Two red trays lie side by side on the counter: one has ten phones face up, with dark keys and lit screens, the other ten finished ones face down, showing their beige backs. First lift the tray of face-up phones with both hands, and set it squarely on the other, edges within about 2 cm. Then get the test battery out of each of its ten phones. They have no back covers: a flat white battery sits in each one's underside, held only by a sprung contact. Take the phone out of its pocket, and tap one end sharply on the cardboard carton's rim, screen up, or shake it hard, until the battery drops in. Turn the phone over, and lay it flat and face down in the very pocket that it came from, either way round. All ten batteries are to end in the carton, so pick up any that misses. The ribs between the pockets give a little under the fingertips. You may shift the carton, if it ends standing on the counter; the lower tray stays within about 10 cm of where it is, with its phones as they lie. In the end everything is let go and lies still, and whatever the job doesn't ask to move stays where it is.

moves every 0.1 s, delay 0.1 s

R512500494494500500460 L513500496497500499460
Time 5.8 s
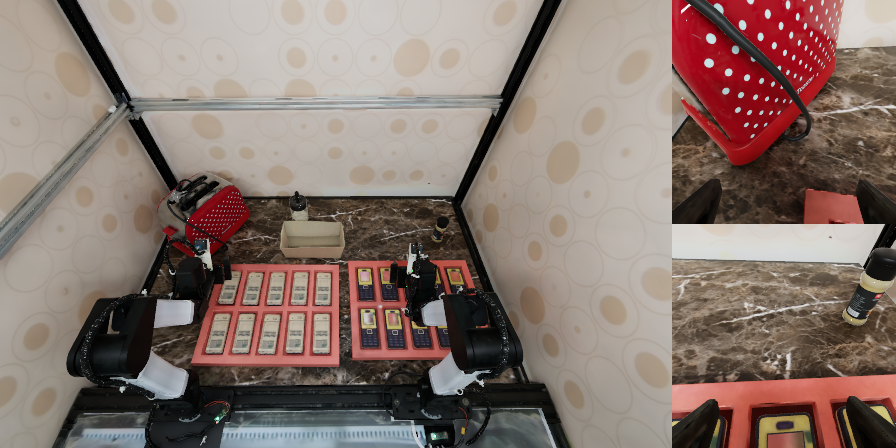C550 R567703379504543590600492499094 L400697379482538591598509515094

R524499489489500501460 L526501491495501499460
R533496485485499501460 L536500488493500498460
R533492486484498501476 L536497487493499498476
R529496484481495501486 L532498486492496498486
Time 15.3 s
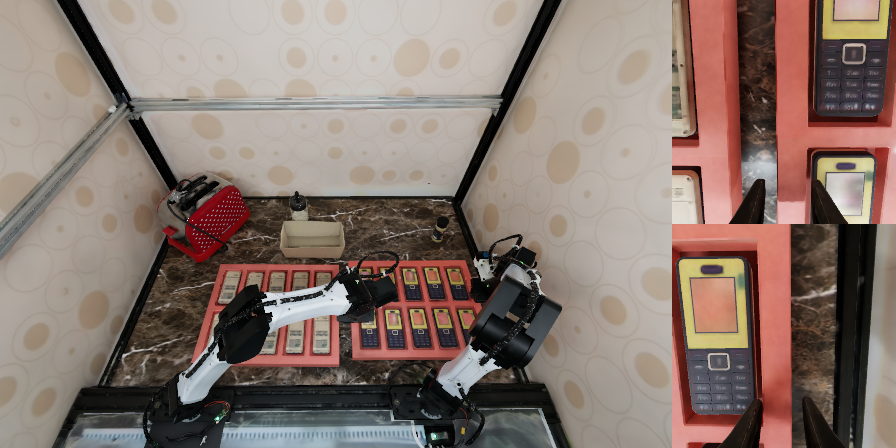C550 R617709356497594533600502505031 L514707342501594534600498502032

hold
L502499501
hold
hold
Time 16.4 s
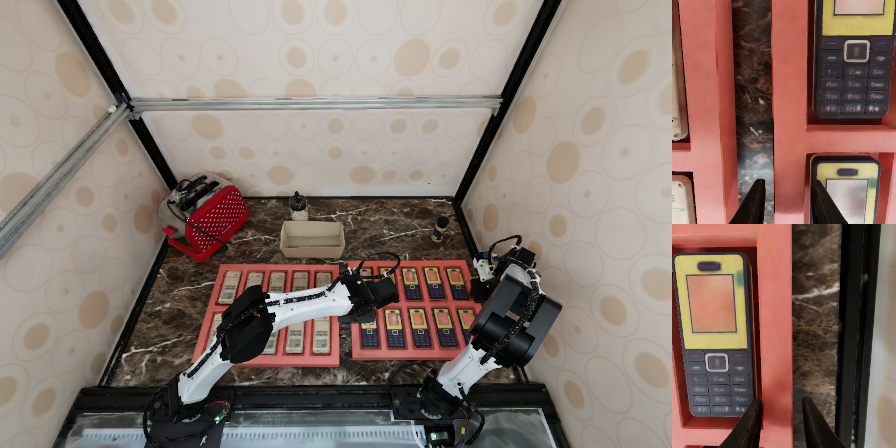C550 R617710356496595532600503505031 L515709342500594533600499502032

R498509498 L496512498499500503500
R498508498498500502500 L496513498498500503500
R498505498 L496512498498500503500
R498504498 L496512498498500503500
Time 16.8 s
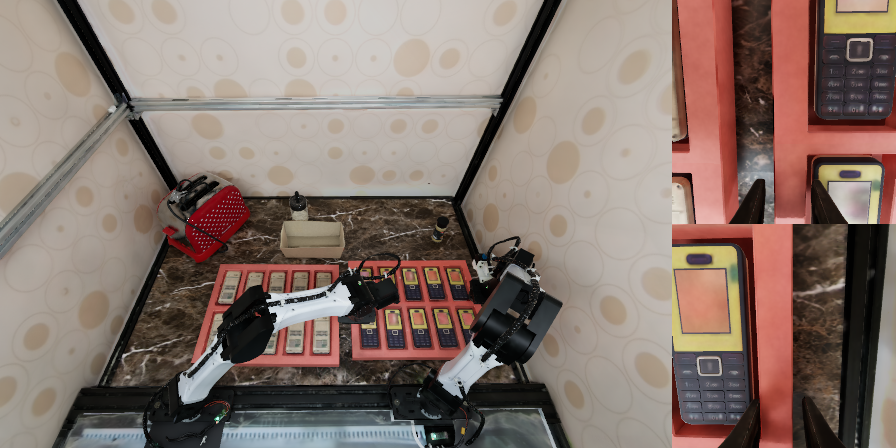C550 R617712356495595531600504505031 L515709342499594534600500502032

R498502499 L496512498498500503500
R498502499 L496512498498500503500
R498502499 L496512498498500503500
R498502499 L496512498498500503500
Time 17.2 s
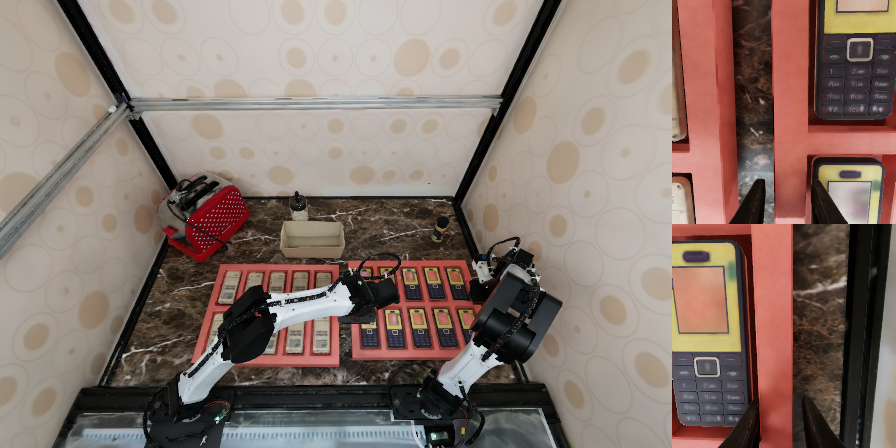C550 R617713355495595530600504504031 L515709342499594534600500502032

R498501499 L496512498498500503500
R498500499 L496511498498500503500
R498500499 L498506498
R498500499 L499499498
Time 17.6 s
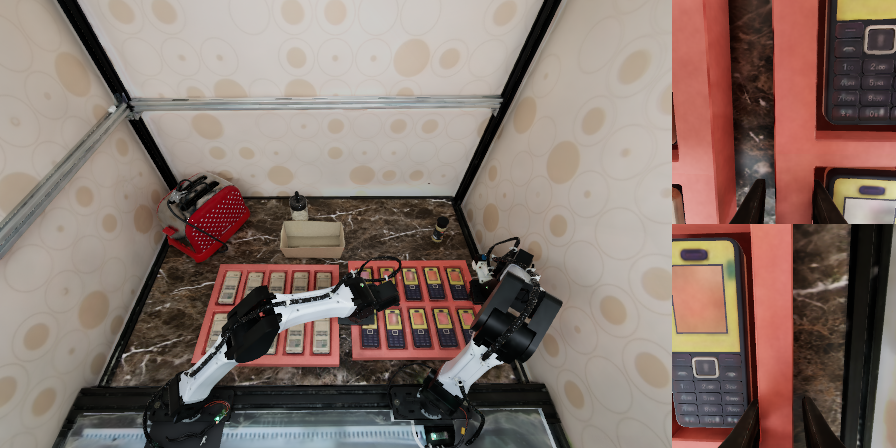C550 R617713355495595530600504504031 L514713342496594533600503502032

L499499498
L499499498
L499499498
L499499498
L499499498
L499499498
L499499499
L499499498
L499499498
R498500500 L501499498
R496500500 L504499498
R497500500500500500478 L504499499499500499478
R497500499500500500478 L504499499499500499478
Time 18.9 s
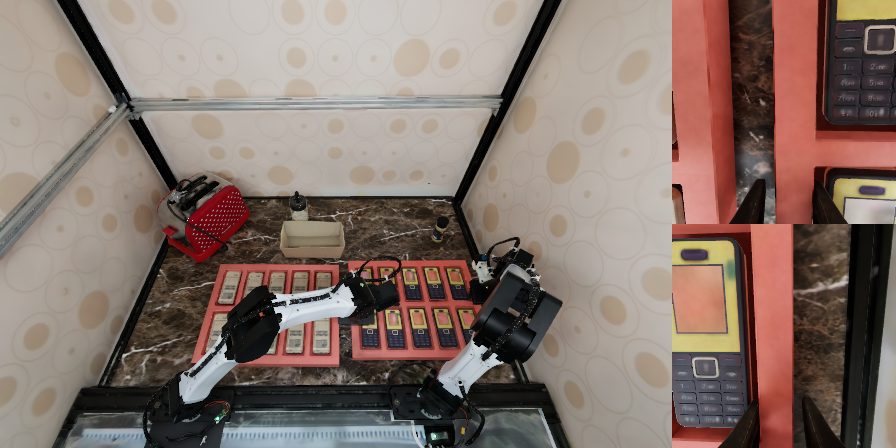C550 R617713355494595530600505505026 L515713342497594533600502502027

R499500499500500499488 L500498499499500501489
R499500499500500499489 L500498499500500501489
R499500499500500499489 L500498499500500501489
R499490499 L500488499
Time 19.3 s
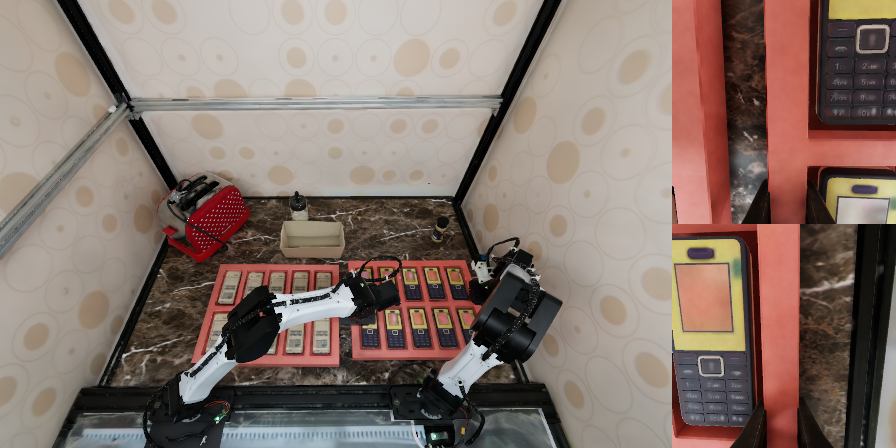C550 R616713355493595530600506505021 L515713342498594533600502502022

R500480499 L500478499
R500470499 L499469499
R500461500 L499462499
R501453502 L500457501
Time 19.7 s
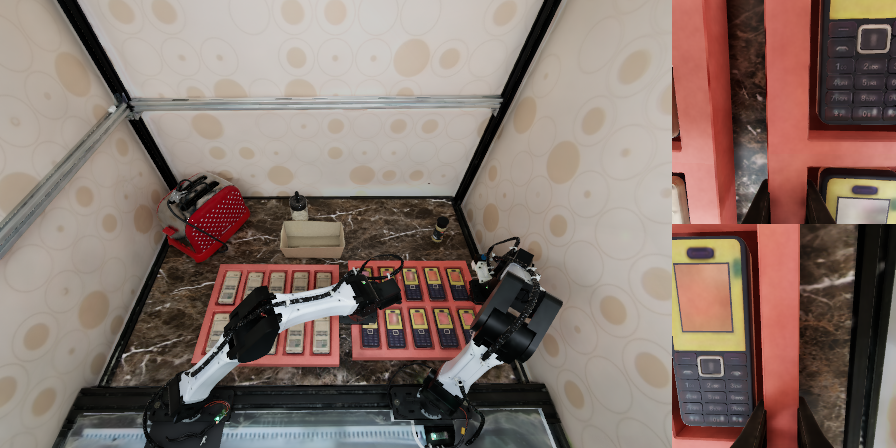C550 R616712354493596528600506505021 L515710341496595530600504503022

R502447505504500498490 L501454504504500499490
R502454506505501497490 L501463506505500498490
R501465505505501497490 L500474505505500499490
R501475505505501497490 L500482505505500499490
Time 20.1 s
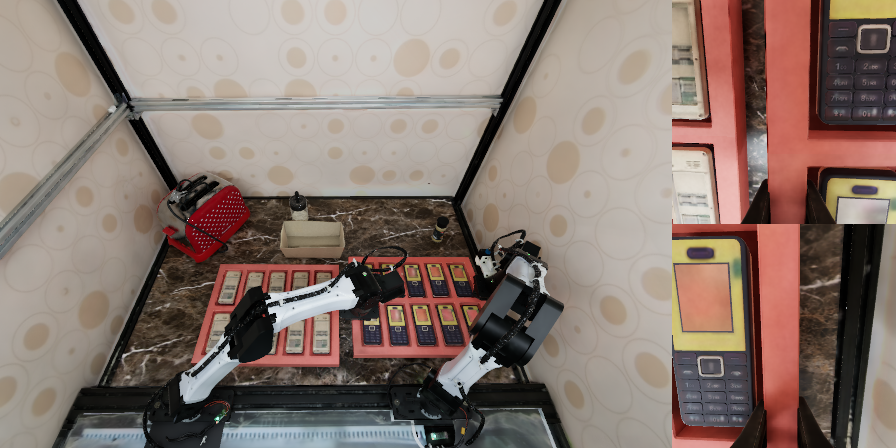C550 R616704354492596526600507505021 L515702340495596528600504503022

R500477506505501498490 L500484505505500499490
R501476506505501498490 L500484506505500499490
R501476507505501497490 L501485507506500498490
R501478507505501497490 L501486507505500498490
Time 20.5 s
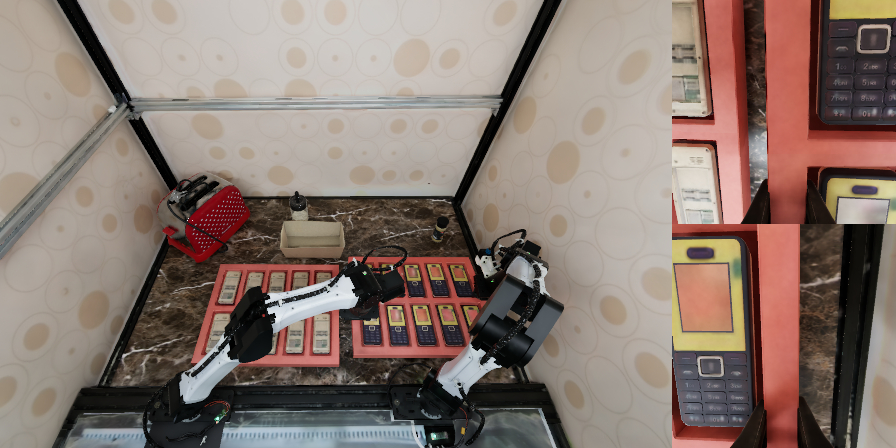C550 R616703354493596526600506505021 L515701340495596528600504503022

R500482506505501498490 L500489506505500499490
R498489505503500500490 L497490504504500500490
R497495504 L496493502
R497499503 L496495502
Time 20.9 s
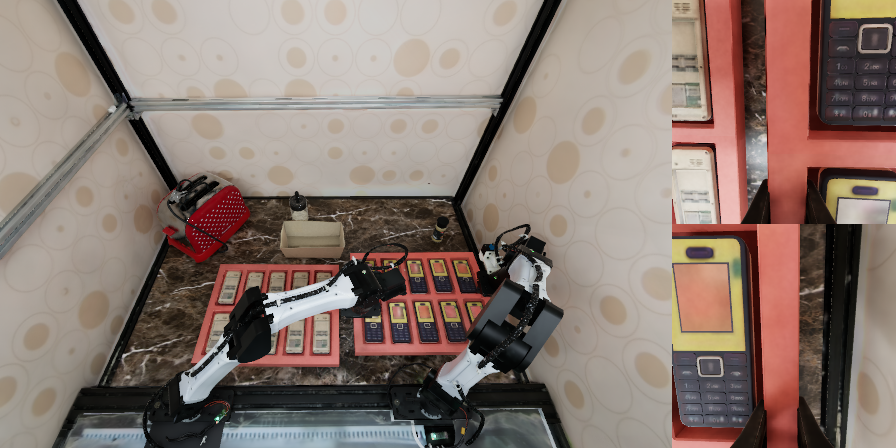C550 R617698355496596529600503505021 L516699341497595531600502503022

R497501502 L497497501
R498502501 L497498501
R499502500 L498498501
hold
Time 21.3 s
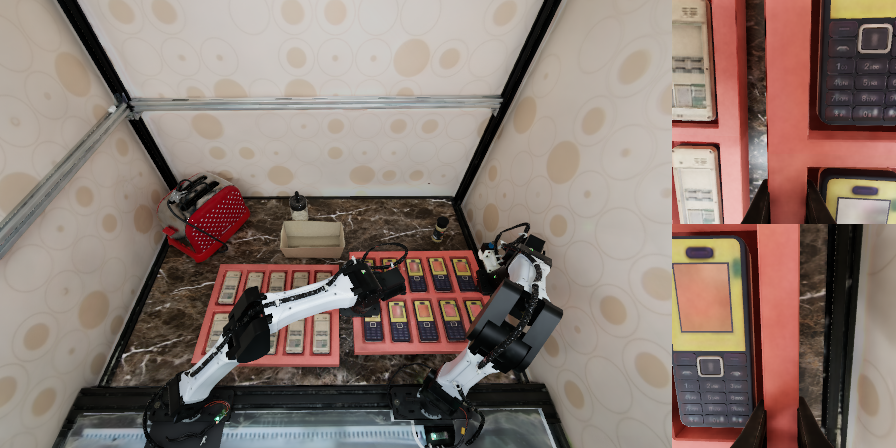C550 R617698355496595529600503505021 L516698341497595531600502503022

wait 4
R500502499
R501502499
R501502499
R487502499 L486501499
R473502498 L473502499
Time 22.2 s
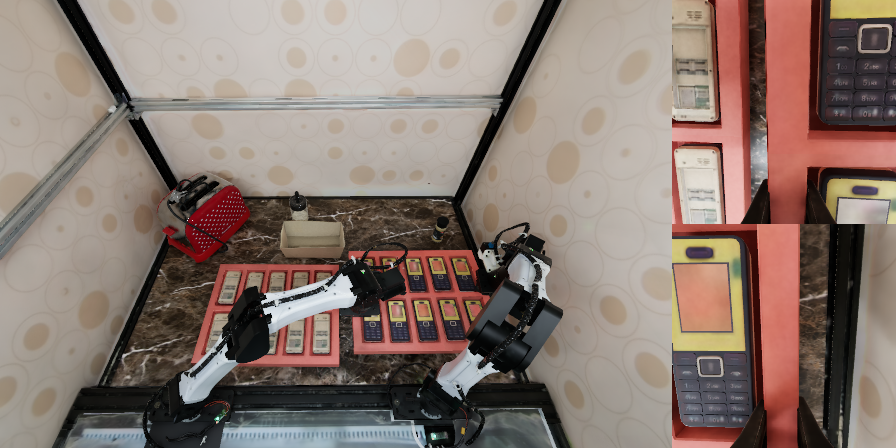C550 R616698356495595530600504505021 L515698342497595532600502503022

R461503497 L461501499
R459500497 L459500500
R462499499501503499490 L462502503
R464501499501503498490 L464505505
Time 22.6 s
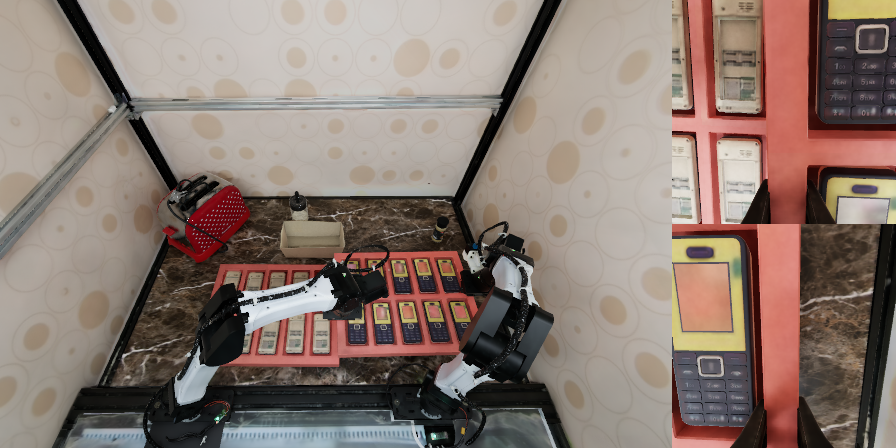C550 R603698355492595529600506507021 L502697339496594533600503504022

R464503499501503498490 L464507504
R463504499501503498490 L464507504
R463503499501503498490 L464506504
R464503499501503498490 L464506504
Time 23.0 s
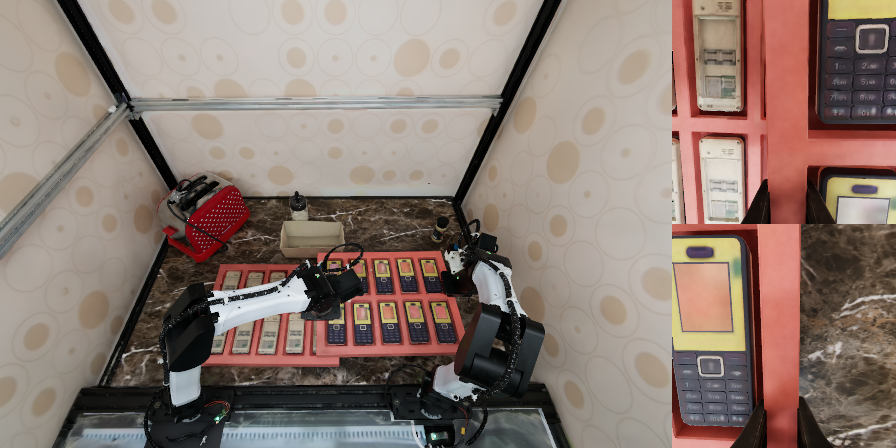C550 R589698354492595530600506507021 L488697339495594533600503504022

R464503499500503498490 L465507503
R464503499500503498490 L465508503
R464504498500503498490 L465508503
R464504498500503499490 L465507504
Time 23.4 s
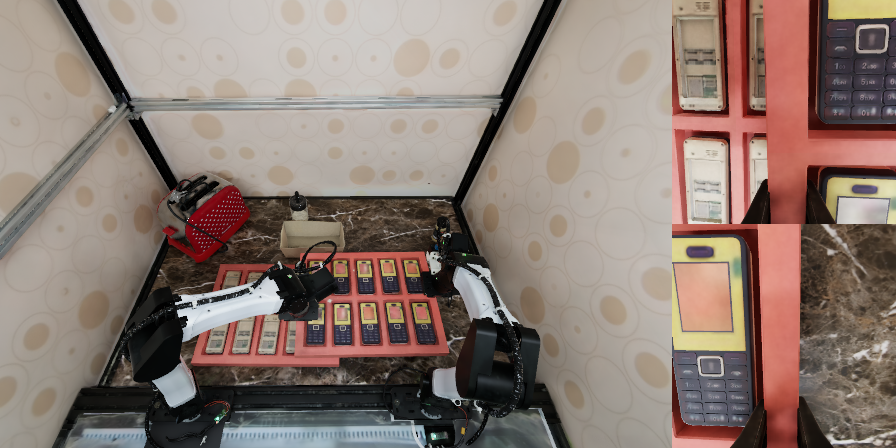C550 R575698354492595529600506507021 L474697339496594533600503504022

R464503499501503499490 L465507504
R463503500501503499490 L465506505
R463503500502503499490 L464506505
R462503501502503499490 L464506506
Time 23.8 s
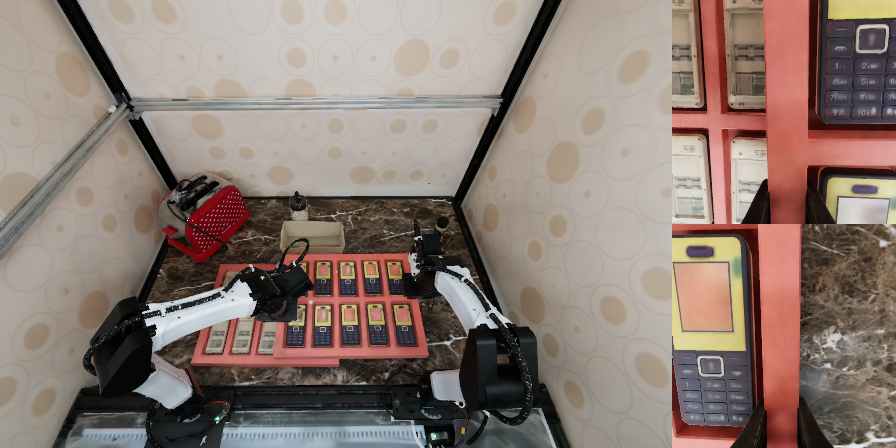C550 R562698352492596528600506506021 L461697338496595532600503503022

R462502502502503499490 L464506506500502499490
R462502504503502499490 L464506507
R461502505503502499490 L464506507
R460501508503501499490 L463505507501500500490
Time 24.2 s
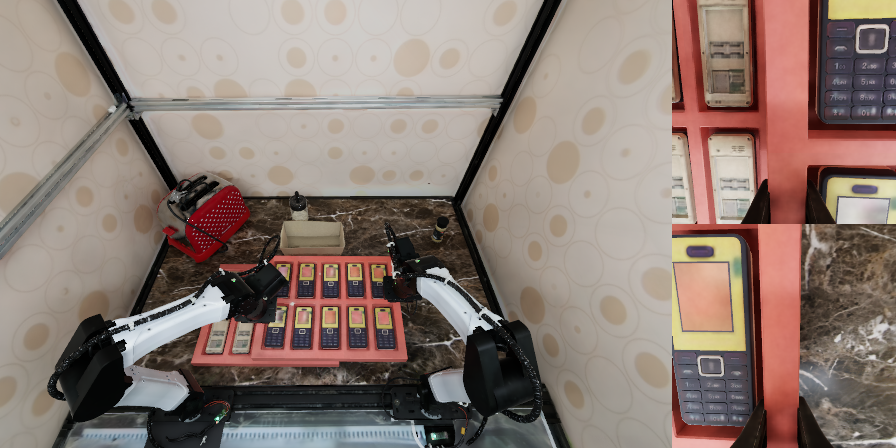C550 R549699349493596527600506504021 L448698337497595531600503501022

R459499512504501499490 L461504508
R459497514505500499490 L461502510
R458496514505500499490 L460502510
R458497513505500499490 L460502510
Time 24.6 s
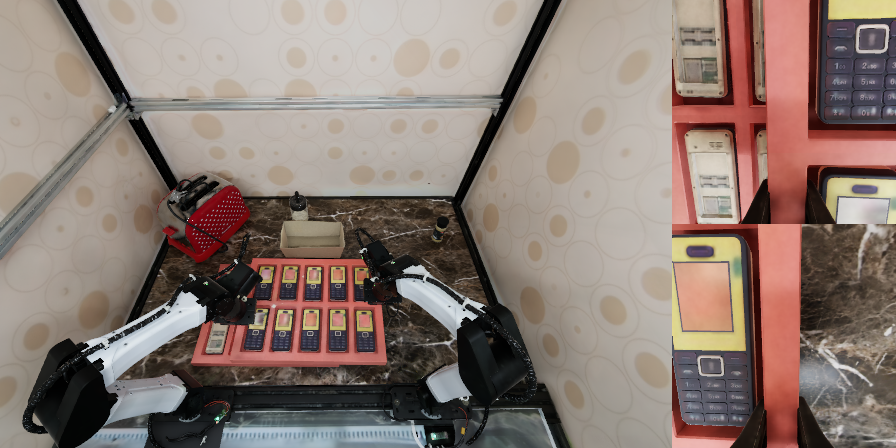C550 R536700348493596526600506504021 L434699336497595530600503501022

R458497513505501499490 L459502510503500501490
R457497513505501500490 L459501511503500501490
R460496513506501500490 L462501512504500501490
R465496514506501500490 L466500513504500501490
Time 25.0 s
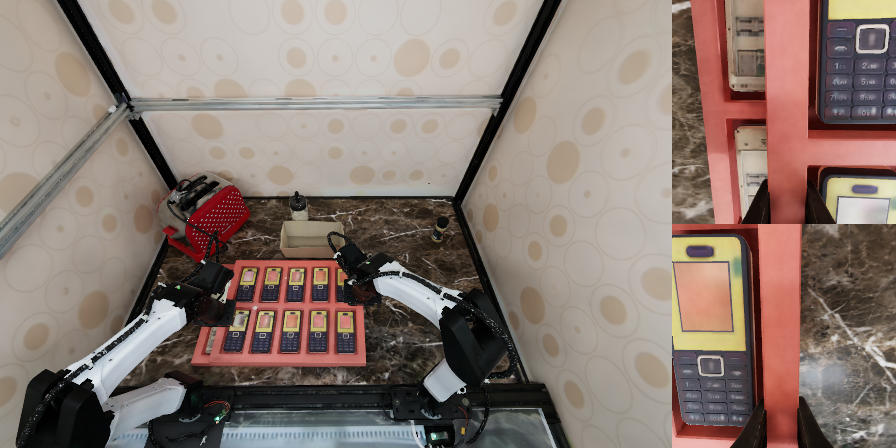C550 R522701347494597524600505504021 L421700335497596529600502501022

R470495514507501500490 L471499514505500501490
R479494516507501500490 L481498516505500501490
R482494517508501500490 L483498517506500501490
R483494518508500500490 L485498518506500501490
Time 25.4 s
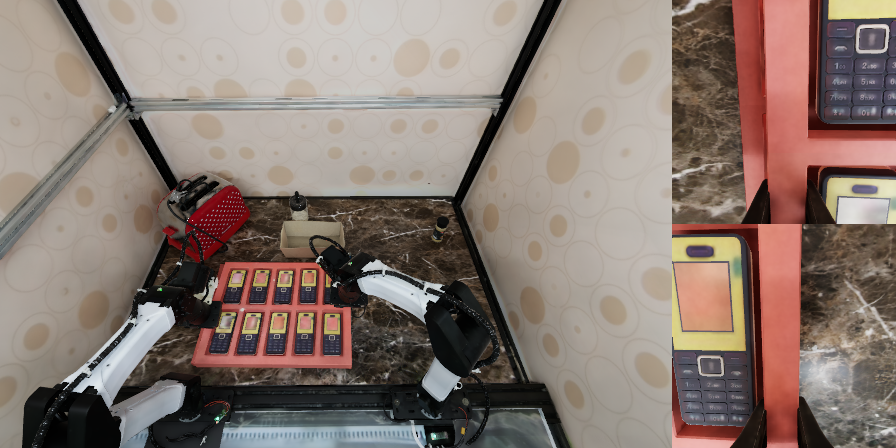C550 R514701346494597523600505504021 L413700334498596527600502501022

R482494519509500500490 L483498518507500501490
R483494520509500501490 L484497518507499502490
R484494520509500501490 L485497518507499502490
R484494521509500501490 L486496519507499502490
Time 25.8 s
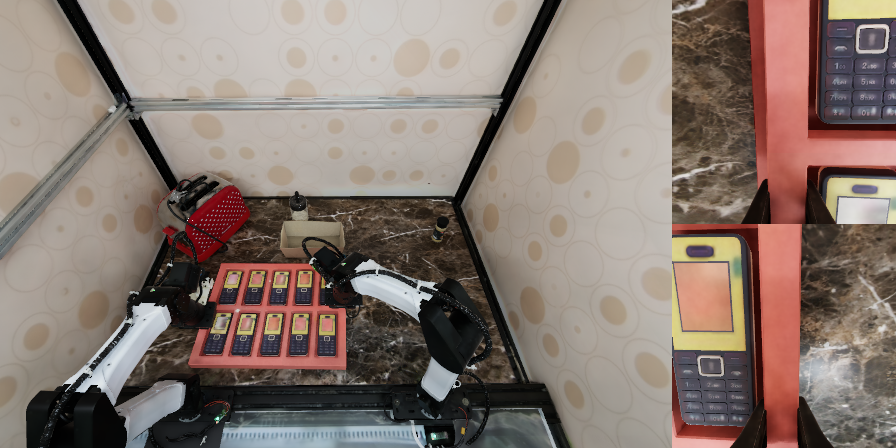C550 R511701345495597522600505503021 L410701333498596526600501501022

R484494521509500501490 L485496519507499502490
R484494520510500501490 L485496519508499502490
R487494520510500501490 L488496520508499502490
R490493520510500501490 L491496520508499502490
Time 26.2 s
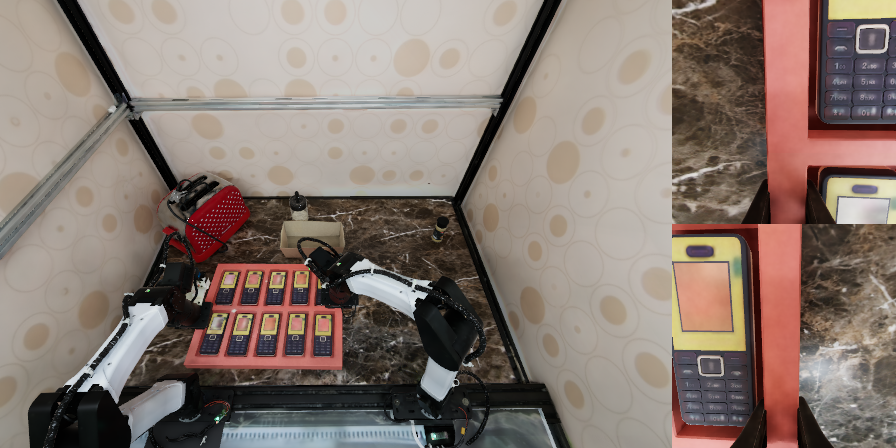C550 R508701345495597522600505504021 L407701333498597526600501501022

R491493522510500501490 L493496520508499502490
R492493522510500501490 L493496521508499502490
R492493522510500501490 L493496521508499502490
R492493522510500501490 L493495521508499502490
R492494521509500501490 L494496520508499502490
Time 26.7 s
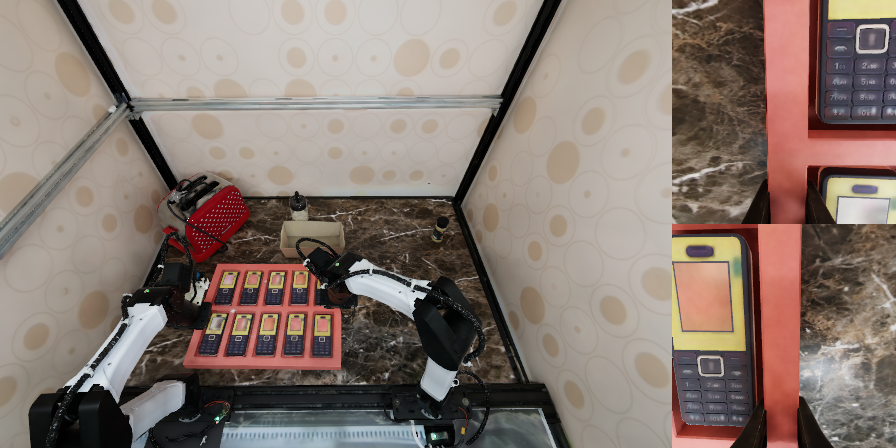C550 R508701345495597522600505504021 L406701333499596527600501501022

R493495518508500501490 L495496518507499502490
R494496514507500501490 L496496515505499502490
R495497510505500502490 L497497511504499501490
R495498506504500502490 L498497506
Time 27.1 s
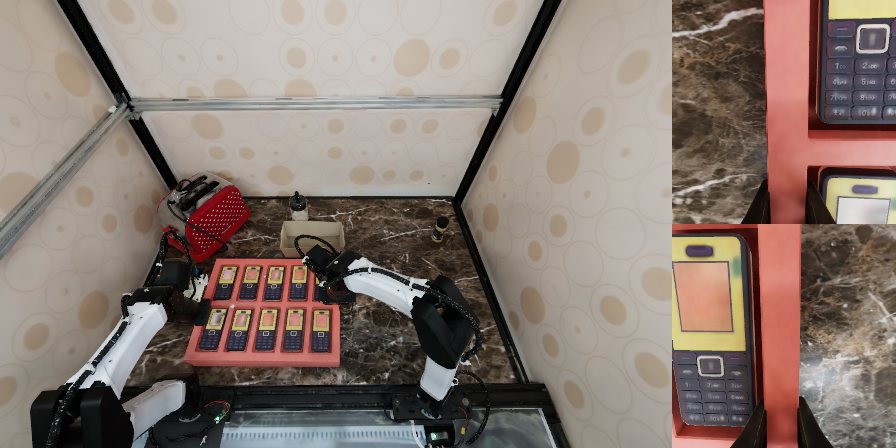C550 R507700349495596527600504504021 L406700337498595531600502501022

R496498504 L498497503
R496499502 L498498501
R496499501 L499498500
R497499501 L499498499
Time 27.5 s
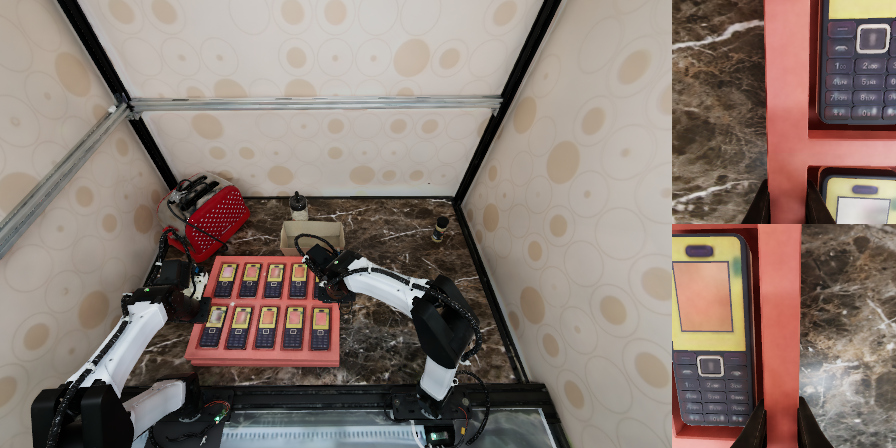C550 R507700350495596529600504503021 L405700338498594533600502501022

R497499500 L499499499
R497499500 L500499498
R498500499 L500500498
R498500499 L500500497
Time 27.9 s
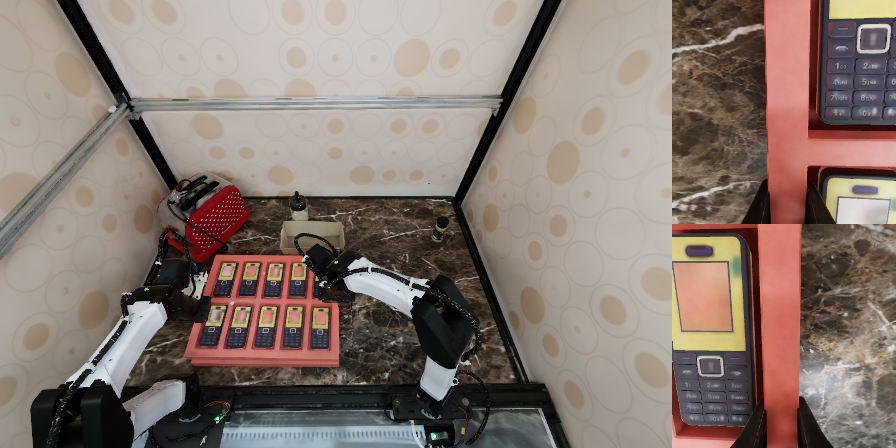C550 R507700350494595530600505503021 L405700339497594534600503501022

L500501497
L501501497
L501501497
R499505499 L500506496
R499510498 L500511495
R499515498 L500516495
R499519498 L501521494
R500520498 L501523495
R500520499 L501523496
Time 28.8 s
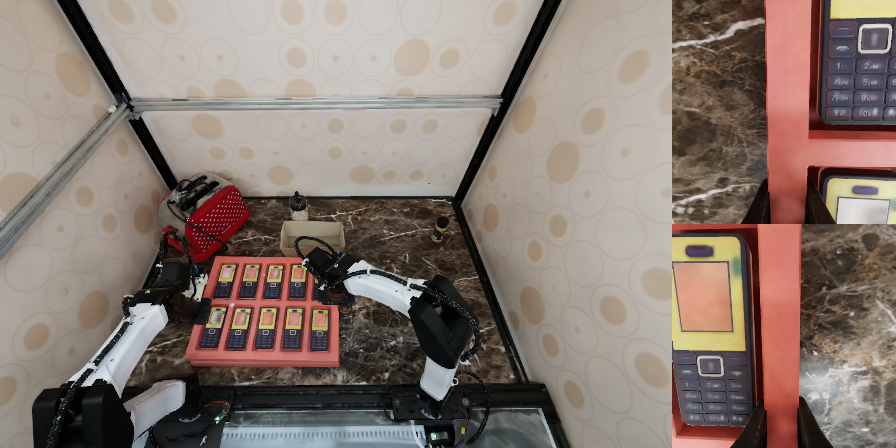C550 R506703350494595530600505504021 L405702338496594533600503501022

R500515500 L501518497
R500510501 L501513498
R501508500 L502510499
R501508501 L502510499
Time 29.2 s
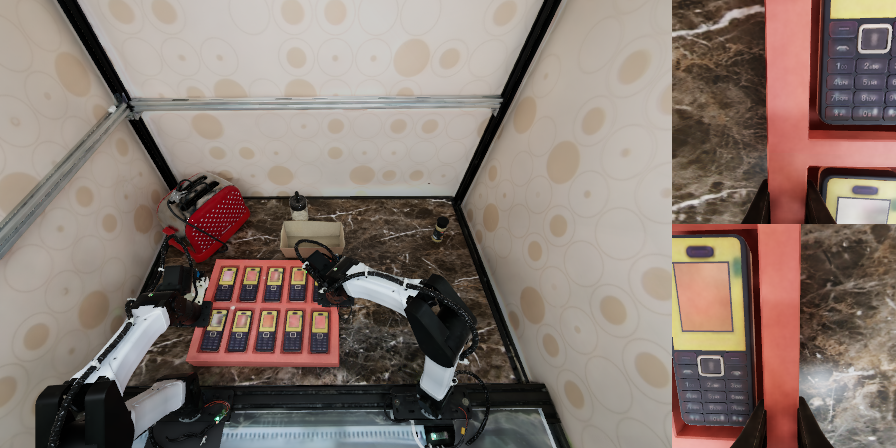C550 R506705350494595530600505504021 L405705337496594533600503502022

R501508501499500499514 L502510499499500499514
R501508500499500499505 L502509499
R501508499 L502507498
R503508496497499498500 L507507499499502496491
